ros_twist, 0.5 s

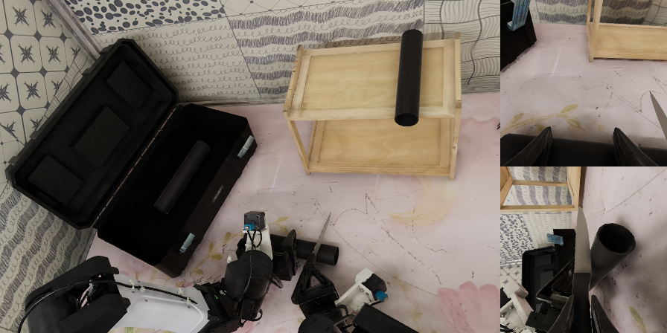R 271 -12 60, 88 43 -23, -20 -10 -97, 18. L 346 67 51, 91 -8 -42, -6 -100 6, 61. Camera 0 -205 866, 50 36 -79, 19 -93 -30

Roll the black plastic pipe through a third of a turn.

right_twist: {linear: {x: -0.083, y: -0.011, z: 0.007}, angular: {x: -0.03, y: 0.01, z: 0.20}}
right_gripper: {position: 0.000}
left_twist: {linear: {x: 0.000, y: 0.000, z: 0.000}, angular: {x: 0.00, y: 0.00, z: 0.00}}
left_gripper: {position: 0.060}
